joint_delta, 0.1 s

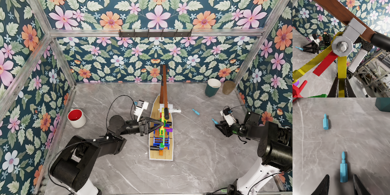R joints -25 106 47 1 -41 -43, 390 -365 27, 64 43 -64, 53 -85 -4, 39. L joints -26 94 37 74 59 -61, 270 7 253, 5 -99 13, -68 6 73, 11. Camera -107 72 900, 63 -1 -78, -1 -100 0

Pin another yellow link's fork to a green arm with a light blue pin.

R512513500541518505499 L500500500500500500489
